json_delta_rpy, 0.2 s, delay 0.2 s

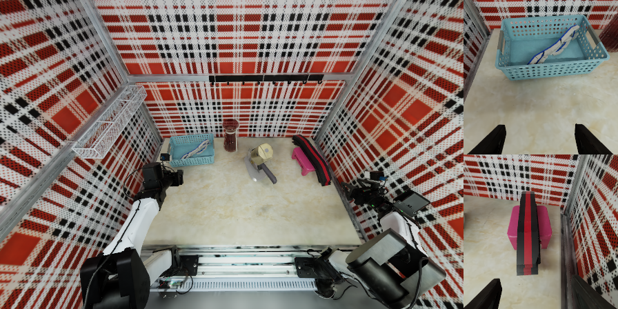R 295 -471 194, 92 16 -35, 19 -98 3, 72. L 362 350 167, 81 1 -59, 2 -100 1, 70. Camera -43 58 798, 64 1 -77, 1 -100 0

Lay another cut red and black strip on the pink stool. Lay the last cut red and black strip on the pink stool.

{"right": {"position": {"x": 0.1, "y": -1.0, "z": -0.2}, "rotation": {"roll": 0.1, "pitch": -0.2, "yaw": -0.3}, "grip": 0.83}, "left": {"grip": 0.81}}
